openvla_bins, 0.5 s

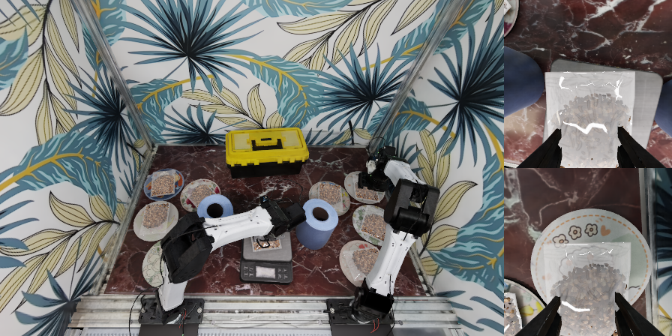R 509 86 1024, 5 41 91, 98 15 -12, 59. L 46 232 835, -10 32 94, 99 -8 14, 59. Camera 880, 1 -62 -78

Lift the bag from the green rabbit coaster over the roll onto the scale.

131 133 138 128 126 128 123 128 135 135 127 129 129 123
